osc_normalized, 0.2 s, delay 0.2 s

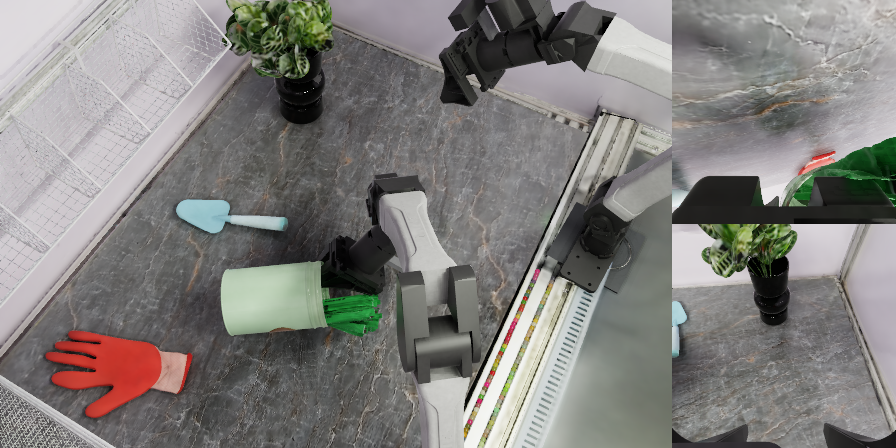R 335 -298 229, 74 1 -67, 1 -100 -1, 73. L 378 89 85, 36 54 -77, -52 79 31, 9. Camera 73 480 1094, 28 -43 -86, -83 -56 1

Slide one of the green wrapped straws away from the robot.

[0.000, 0.000, 0.000, 0.000, 0.000, 0.000, -0.97, -0.003, 0.003, -0.004, 0.008, 0.013, -0.003, 1.00]
